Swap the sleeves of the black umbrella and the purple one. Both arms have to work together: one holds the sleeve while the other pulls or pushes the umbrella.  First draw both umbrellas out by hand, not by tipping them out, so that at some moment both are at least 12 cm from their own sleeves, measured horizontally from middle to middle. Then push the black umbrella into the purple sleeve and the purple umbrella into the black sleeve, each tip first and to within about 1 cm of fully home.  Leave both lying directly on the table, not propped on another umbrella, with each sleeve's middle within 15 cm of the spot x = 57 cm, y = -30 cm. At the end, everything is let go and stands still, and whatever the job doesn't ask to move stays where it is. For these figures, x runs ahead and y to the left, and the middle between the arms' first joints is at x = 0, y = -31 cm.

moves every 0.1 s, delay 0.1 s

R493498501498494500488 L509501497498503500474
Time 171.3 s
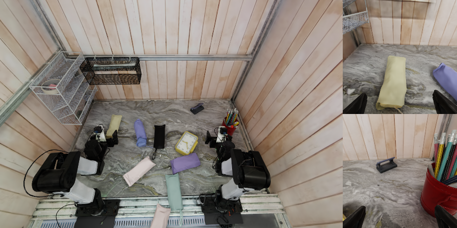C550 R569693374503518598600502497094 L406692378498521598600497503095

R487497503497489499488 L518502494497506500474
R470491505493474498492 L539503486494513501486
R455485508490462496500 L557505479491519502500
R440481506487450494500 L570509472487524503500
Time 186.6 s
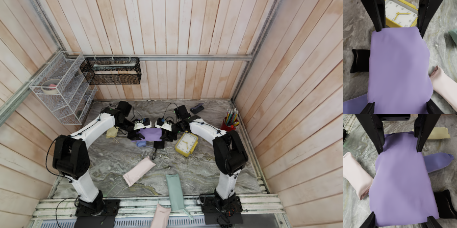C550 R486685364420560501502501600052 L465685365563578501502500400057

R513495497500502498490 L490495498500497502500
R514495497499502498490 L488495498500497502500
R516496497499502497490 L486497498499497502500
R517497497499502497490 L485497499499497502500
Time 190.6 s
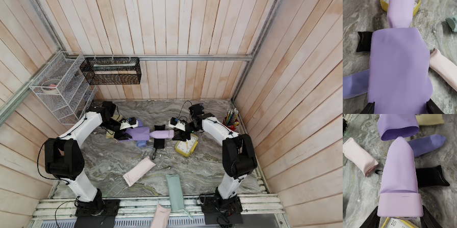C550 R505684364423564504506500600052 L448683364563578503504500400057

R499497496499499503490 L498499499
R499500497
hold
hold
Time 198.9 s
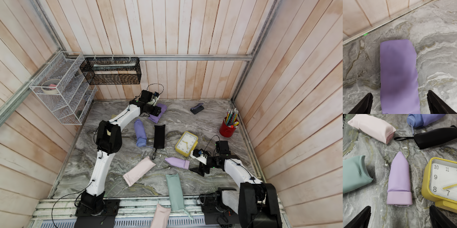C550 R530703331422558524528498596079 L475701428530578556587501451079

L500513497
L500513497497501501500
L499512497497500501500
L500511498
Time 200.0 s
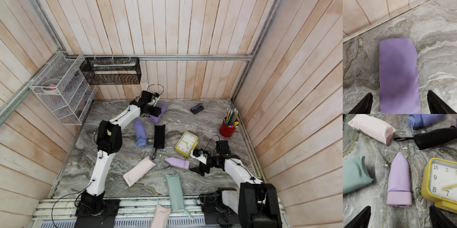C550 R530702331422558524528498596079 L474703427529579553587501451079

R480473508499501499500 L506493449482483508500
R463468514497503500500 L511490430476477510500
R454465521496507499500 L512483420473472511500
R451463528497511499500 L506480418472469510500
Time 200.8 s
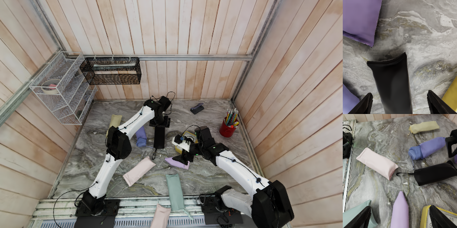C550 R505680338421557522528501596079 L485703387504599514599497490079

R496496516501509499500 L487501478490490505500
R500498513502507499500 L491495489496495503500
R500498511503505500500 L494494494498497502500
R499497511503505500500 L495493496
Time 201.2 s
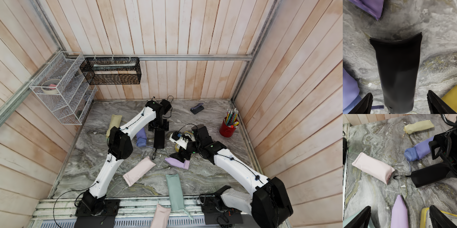C550 R504680340422558524532503595079 L483705383501600507600499498079

R499497510503504500500 L495494496
R499498509503503500500 L496494497
R499498506 L497497498
R499498503 L498497500
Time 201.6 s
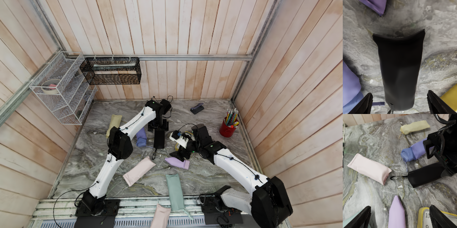C550 R504679342423558528535501594079 L482704382500600505600500499079

R499498501 L499497501
L499497502
L500497502
L500498502
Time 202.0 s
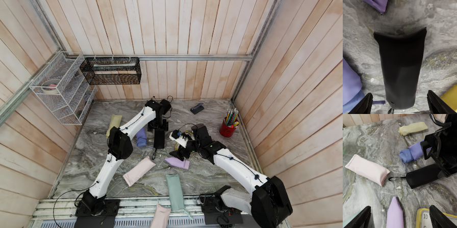C550 R504679342423557529535500594079 L482704381499600505600501500079

L500498502
L499498501
hold
L500503501
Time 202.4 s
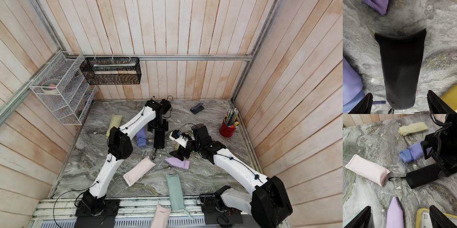C550 R504679342423557529535500594079 L481704382499600505600501500079

L501508502
L502519502
L502528502
L501532502
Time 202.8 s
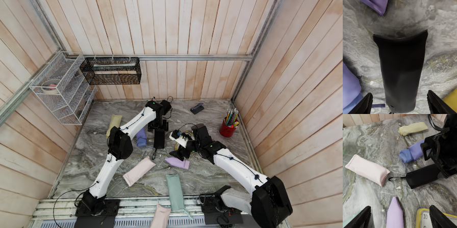C550 R504679342423557529535500594079 L481709381498600504600502500079

L503529504
L504520505503501498500
L505512506503501497500
L504503506503501497500
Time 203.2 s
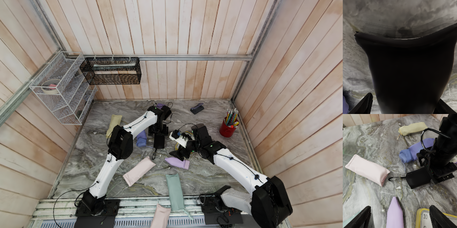C550 R504679342423557529535500594079 L481717381497600504600503500079

L503501504502501498500
L501500500
hold
hold
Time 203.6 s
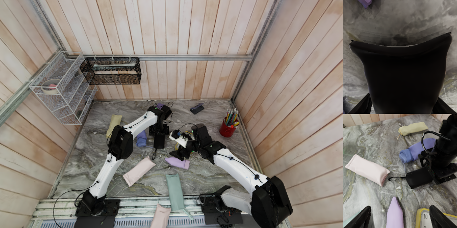C550 R504679342423557529535500594079 L482718382499600505600501500079

hold
L501498499501501499495
L501496500501501499495
L501495501501501499494
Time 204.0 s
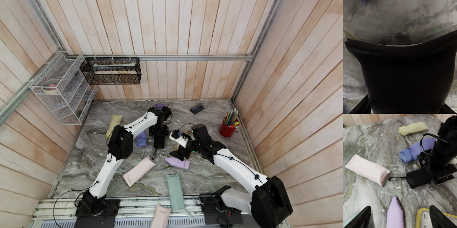C550 R504679342423557529535500594079 L481719382498600505600502499075

L501495501501500499494
L501496501501500499494
L501497501501500500494
L500499500500500500494
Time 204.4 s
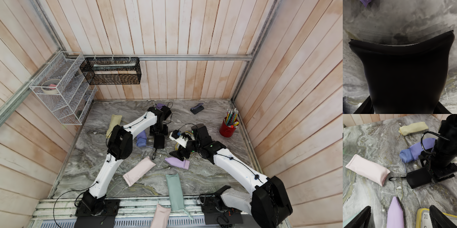C550 R504679342423557529535500594079 L482717382499600506600501499068

L500501499499500500494
L500501500499500500494
L500501499499500500494
L500501499499500500494
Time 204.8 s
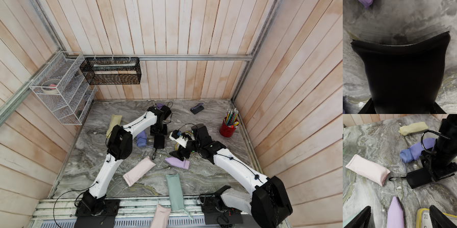C550 R504679342423557529535500594079 L482717382499600506600501499059

L500501499499500501494
L500501499499500501494
L500502499499500501495
L499503500500500500495
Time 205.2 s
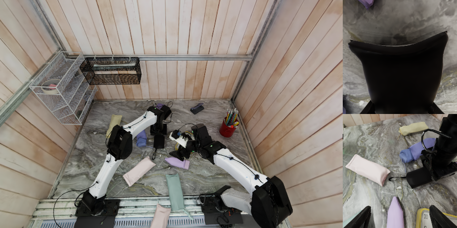C550 R504679342423557529535500594079 L482716382499600506600501499057

L501504500500500500507
L503503500
L505502500
L506500501
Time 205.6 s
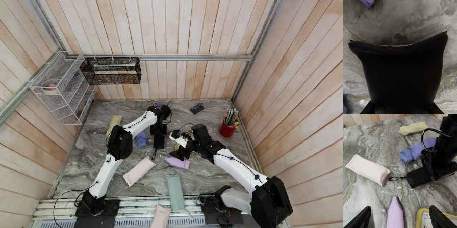C550 R504679342423557529535500594079 L482716382499600506600501499057

L506500502
L506502500
L504499498
L503495497499500501500
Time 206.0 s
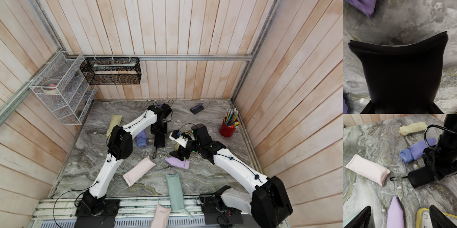C550 R504679342423557529535500594079 L483714383500600507600500499057

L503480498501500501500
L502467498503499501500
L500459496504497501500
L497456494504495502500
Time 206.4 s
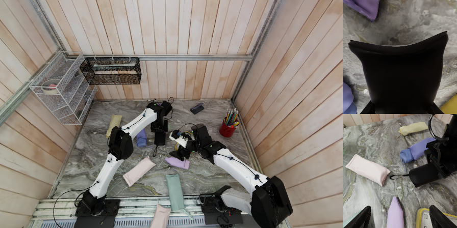C550 R504679342423557529535500594079 L485705384501599510600499498055

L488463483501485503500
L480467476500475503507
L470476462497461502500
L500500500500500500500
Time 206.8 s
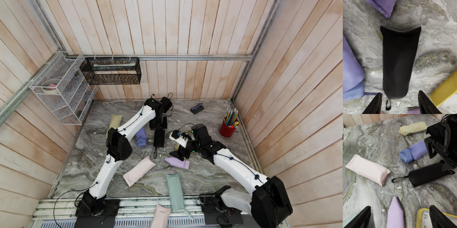C550 R504679342423557529535500594079 L480696378497600509599501516052

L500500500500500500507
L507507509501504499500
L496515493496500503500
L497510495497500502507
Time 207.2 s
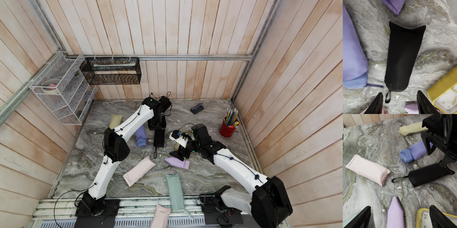C550 R504679342423557529535500594079 L481693379499599511599499515050

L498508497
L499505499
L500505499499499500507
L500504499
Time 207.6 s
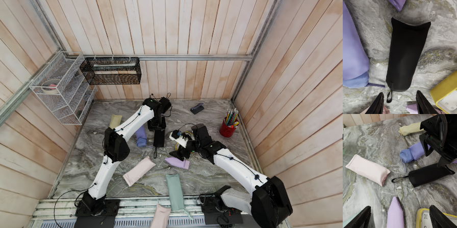C550 R504679342423557529535500594079 L480695378497600509599501515047

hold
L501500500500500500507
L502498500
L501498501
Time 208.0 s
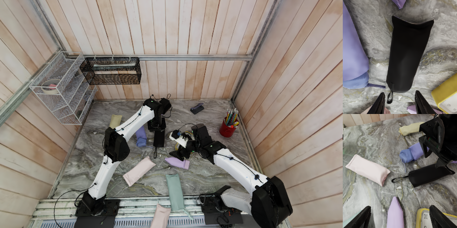C550 R504679342423557529535500594079 L480696377497600508599502515043

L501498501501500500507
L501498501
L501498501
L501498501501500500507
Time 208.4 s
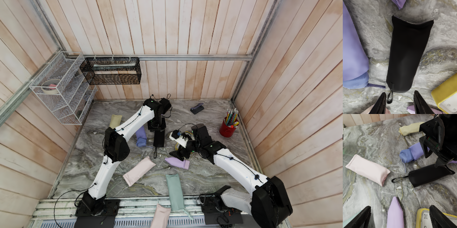C550 R504679342423557529535500594079 L480696378497600509599502515041

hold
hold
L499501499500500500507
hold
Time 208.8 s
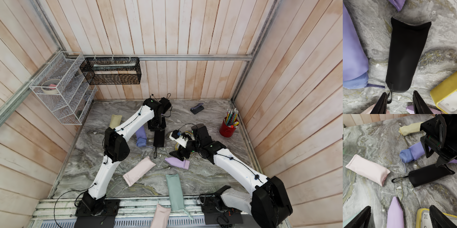C550 R504679342423557529535500594079 L480695378498600509599501515038

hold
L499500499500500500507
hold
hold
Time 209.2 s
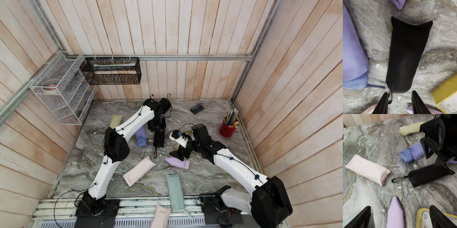C550 R504679342423557529535500594079 L480696378497600509599502515035

L500497500500500500507
L500497501
L500496500
L500497500500500500507
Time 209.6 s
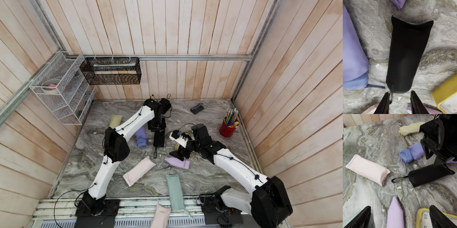C550 R504679342423557529535500594079 L480696378497600509599502515032

L500498500
hold
L500500500500500500507
L499502500
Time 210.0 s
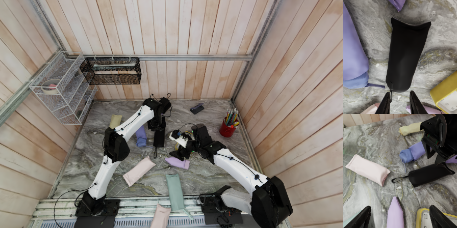C550 R504679342423557529535500594079 L480695378498600509599501515028

L499503500
L499503499499500500507
L500503500
L500503500
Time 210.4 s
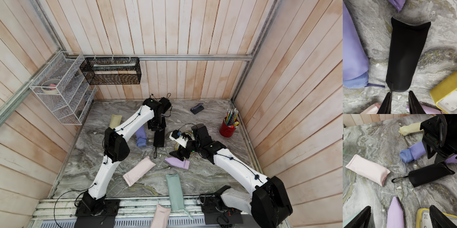C550 R504679342423557529535500594079 L480695378498600509599501515025

L500503500500500500507
L500503499
L500502500
L500499501500500500507
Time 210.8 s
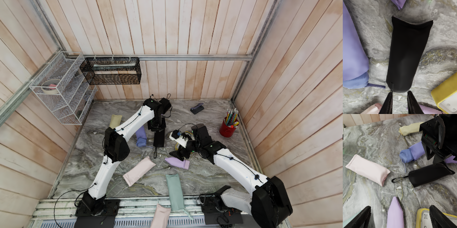C550 R504679342423557529535500594079 L480696377497600508599502515023

L501497502
L501497502
L501499501500500500507
hold
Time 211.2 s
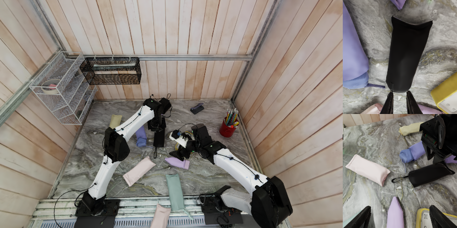C550 R504679342423557529535500594079 L480695378497600509599501515019

hold
L499504499499500501507
L499505498
L499505499
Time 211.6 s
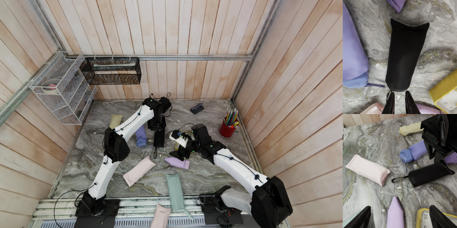C550 R504679342423557529535500594079 L481694378498599510599500515017

L499505499499500501507
L499505499
L499505499
L499505499499500501507
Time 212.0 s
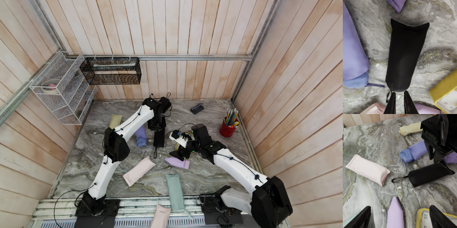C550 R504679342423557529535500594079 L480694378498600509599501515014

L499504499
L500502500
L500501501500500500507
L501499502
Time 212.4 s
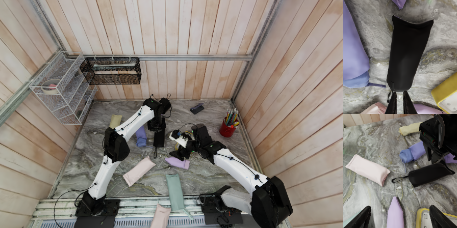C550 R504679342423557529535500594079 L480695377497600508599502515010

L501499502
L501499501501500499507
L501499502
hold
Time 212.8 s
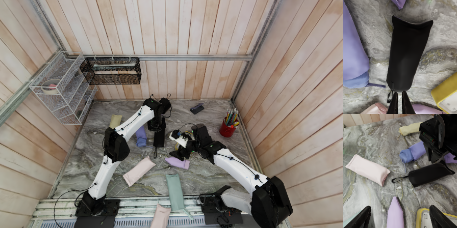C550 R504679342423557529535500594079 L480695378497600509599501515007

L500499500500500500507
hold
hold
L500499500500500500507
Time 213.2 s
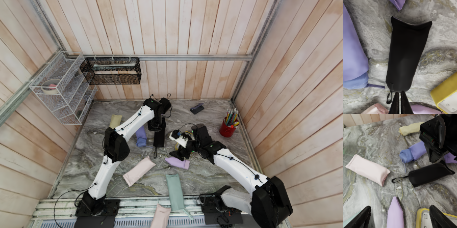C550 R504679342423557529535500594079 L480695378497600509599501515005

hold
hold
L500499500500500500507
hold
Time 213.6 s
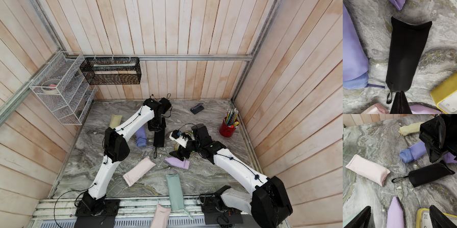C550 R504679342423557529535500594079 L480695378497600509599501515001

hold
L500500499500500500507
hold
hold
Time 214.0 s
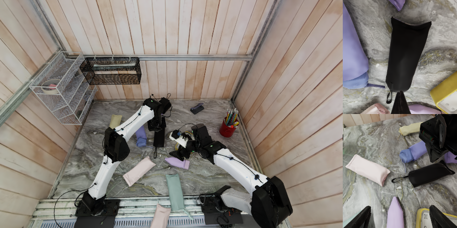C550 R504679342423557529535500594079 L480695378498600509599501515000

L500504501499501500540
L500506502499503500540
L501514505498506501540
L503521507496510501540
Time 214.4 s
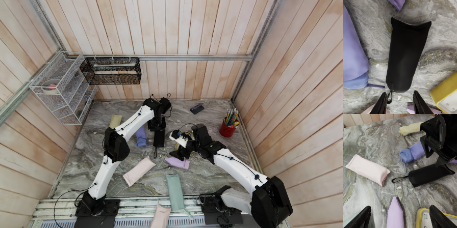C550 R504679342423557529535500594079 L480696378497600509599502514048

L504527509495513501532
L502527509495514500513
L499520507496512500500
L500513506497510499500
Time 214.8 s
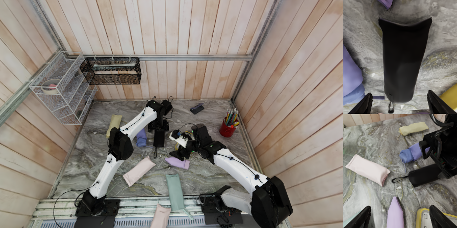C550 R504679342423557529535500594079 L481704380496600504600504502080

L502506506499507498500
L502503504499505498500
L501502502
L500502501
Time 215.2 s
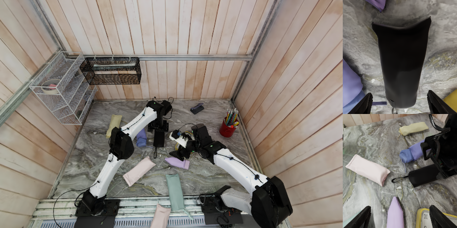C550 R504679342423557529535500594079 L482705381497600504600503497080

L499503501
L499503500
L499503500
L499503500
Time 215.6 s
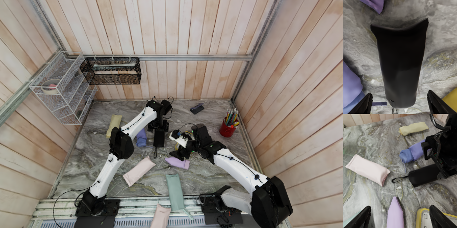C550 R504679342423557529535500594079 L481705381498600504600502496080

L500502500
hold
hold
hold
